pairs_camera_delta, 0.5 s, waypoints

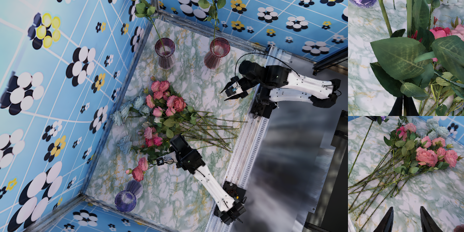R 237 -96 983, -66 41 63, -49 -87 4, 35. L -2 196 1038, -38 18 91, -25 -97 8, 4. Camera 1210, 0 -6 -100

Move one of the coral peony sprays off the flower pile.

R: position x=+0 y=+0 z=+0 grip=+1 | L: position x=-32 y=+57 z=-6 rotation rx=+6.9 ry=+1.0 rz=+16.2 grip=-4
